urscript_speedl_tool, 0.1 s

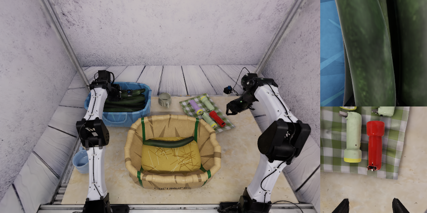R 394 627 517, -12 97 22, 89 1 45, 48. L -260 660 685, 22 78 58, -1 60 -80, 35. Camera 803, 0 75 66, 100 1 0

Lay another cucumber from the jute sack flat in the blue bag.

speedl(in_tool([0.000, 0.000, 0.000, 0.00, 0.00, 0.00]), a=5) # right
rq_move(116) # right
speedl(in_tool([-0.002, -0.004, 0.001, 0.02, -0.02, 0.01]), a=5) # left
rq_move(174) # left
